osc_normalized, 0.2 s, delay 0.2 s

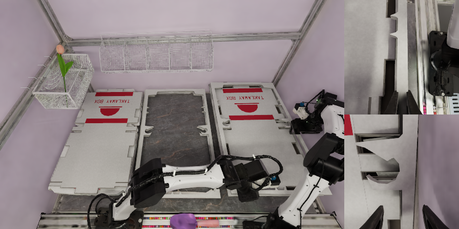R 425 -496 102, 18 2 -98, 9 -100 0, 55. L 121 -227 119, -1 -59 -81, -99 -9 7, 12. Camera -93 46 876, 60 8 -79, 9 -100 -3

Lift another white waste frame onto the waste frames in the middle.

[0.000, -0.002, 0.000, -0.002, -0.007, 0.002, 1.00, 0.000, 0.000, 0.000, 0.000, 0.000, 0.000, 1.00]
